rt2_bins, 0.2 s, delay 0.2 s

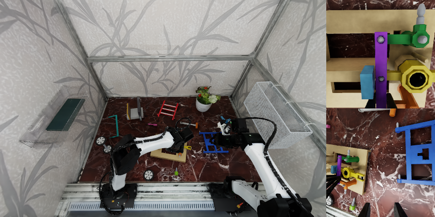R 226 -237 168, 37 41 -83, -2 -89 -45, 28. L 223 -17 73, 22 -4 -97, -19 -98 0, 12. Camera -119 46 888, 64 1 -77, 0 -100 -1

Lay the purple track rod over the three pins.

0 156 107 114 121 148 95 161 128 128 128 128 128 128 182
